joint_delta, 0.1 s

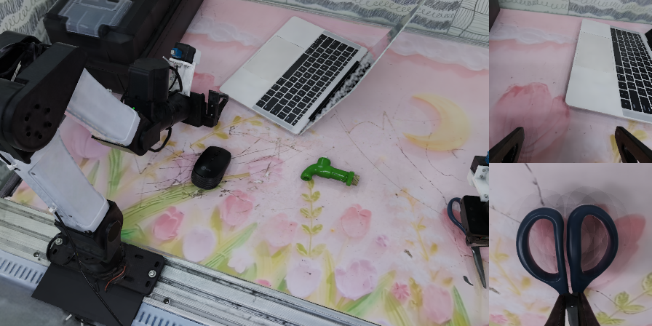R joints 5 83 47 -54 1 -6, 220 -283 37, -2 -1 -100, 21 -98 1, 14. L joints -2 91 20 42 10 -3, 369 265 50, 85 -20 -49, -15 -98 15, 91. Camera -135 -19 699, 49 20 -85, 33 -94 -3

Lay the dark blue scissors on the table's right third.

R493515488539496491486
